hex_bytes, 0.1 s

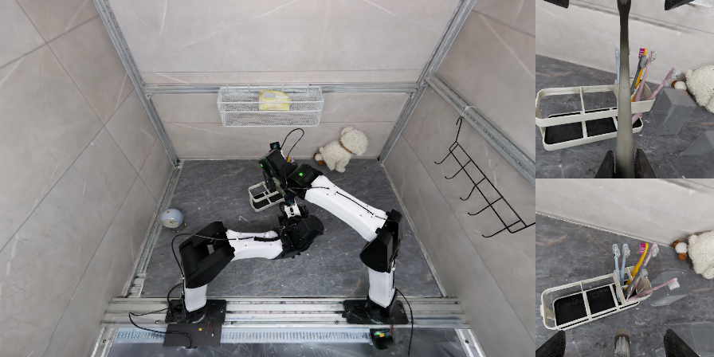R 44 593 535, -1 60 80, 97 -18 15, 74. L 79 686 461, -10 20 97, 97 -19 14, 13. Camera 877, 0 76 65, 100 1 0

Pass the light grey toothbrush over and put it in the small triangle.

7FD7FF7FA80080080034D7FC7FD800800800800FFF
